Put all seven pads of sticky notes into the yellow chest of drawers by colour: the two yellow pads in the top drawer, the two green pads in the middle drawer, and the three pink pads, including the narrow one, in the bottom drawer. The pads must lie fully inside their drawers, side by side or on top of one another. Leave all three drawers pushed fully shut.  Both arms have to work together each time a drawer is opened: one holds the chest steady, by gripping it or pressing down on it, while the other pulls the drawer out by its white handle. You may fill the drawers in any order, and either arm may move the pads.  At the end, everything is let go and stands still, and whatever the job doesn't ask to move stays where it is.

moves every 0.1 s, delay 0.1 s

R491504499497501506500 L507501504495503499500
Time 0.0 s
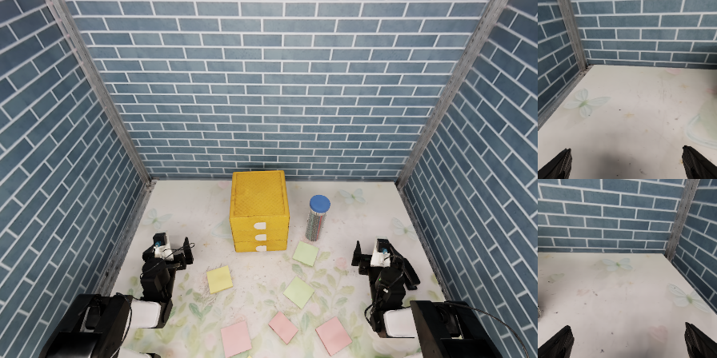C547 R584693354518515597598490484093 L418696359487522597599501513093

R482508498494503512500 L514502509491506497500
R470504498493502511500 L520491516491508497500
R464497499494502508500 L525480521492510497500
R468495500495503504500 L526480519492511498500
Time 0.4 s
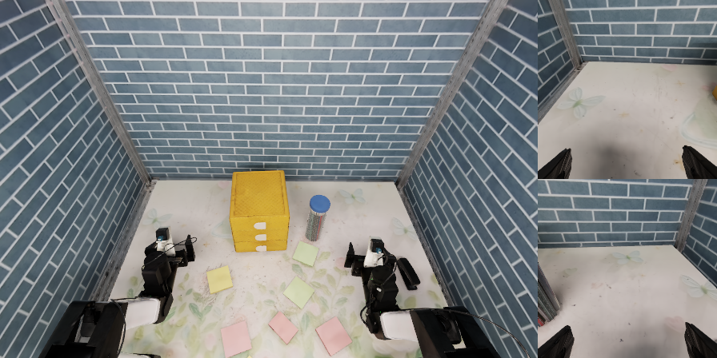C547 R576694354514521597599496486093 L421694363491527596600501509093

R470495499495503502469 L526480517491511498500
R470495499495503501469 L526480515490511499500
R468492499496502501483 L526476515491511499500
R466488499497502501500 L527471515492511499500
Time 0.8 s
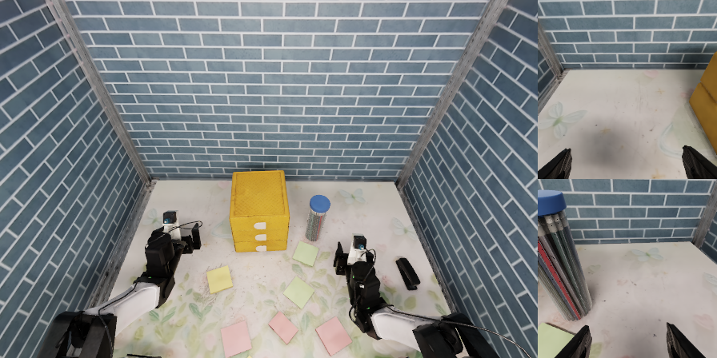C547 R563692354510525596600497490063 L429686369501532595600500499093

R467488497497502501500 L527469513492511500500
R466487497497502501500 L527468512492511500500
R467487496497503501500 L528468511492511501500
R466486496497503501500 L529469511491511501500
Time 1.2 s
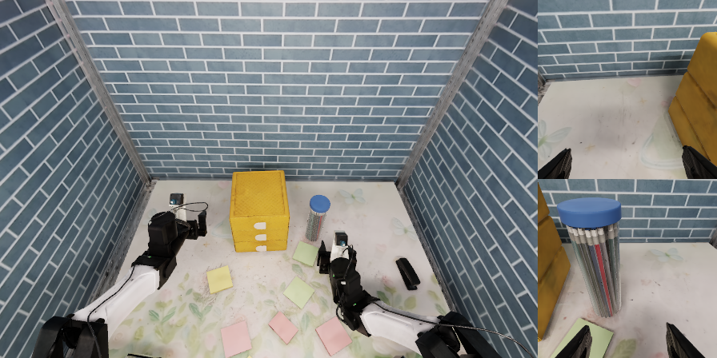C547 R549689354506528596600498495063 L436674375510537593599498490093

R466488495497503501500 L530472511490512501500
R480495496497503500500 L521488507491509501500
R480498496497503499500 L523494506490508502500
R476497495497503499500 L528494507490509502500
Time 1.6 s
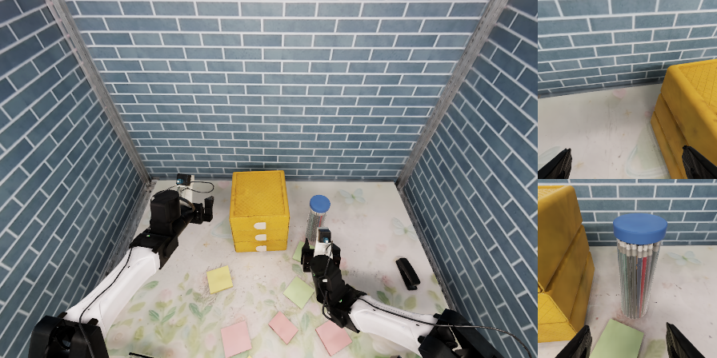C547 R537685353503529596600499497063 L444663379518540590598498482093

R463491495498501500500 L536483512491510502500
R473491496 L526484508494508502500
R477492496498502500500 L528489507494507502500
R476494494498503500500 L532496507492508503500
